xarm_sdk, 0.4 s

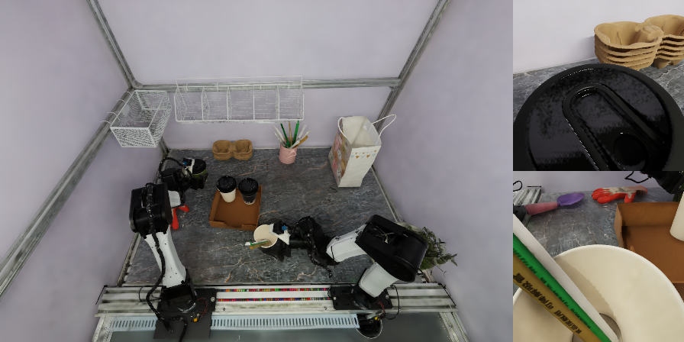R 187 17 69, 17 92 -35, 98 -19 0, 88. L 529 346 68, 88 -32 -35, -34 -94 0, 92. Camera -117 50 866, 63 1 -77, -1 -100 -2
right.set_servo_cartesian([186.6, 16.5, 69.3, -179.3, -69.8, 78.5])
right.set_gripper_position(810)
left.set_servo_cartesian([529.1, 345.6, 67.9, -179.8, -69.6, -20.1])
left.set_gripper_position(841)

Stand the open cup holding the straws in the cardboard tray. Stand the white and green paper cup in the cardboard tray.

right.set_gripper_position(685)
left.set_servo_cartesian([529.1, 345.6, 68.9, -179.3, -70.0, -20.6])
left.set_gripper_position(690)
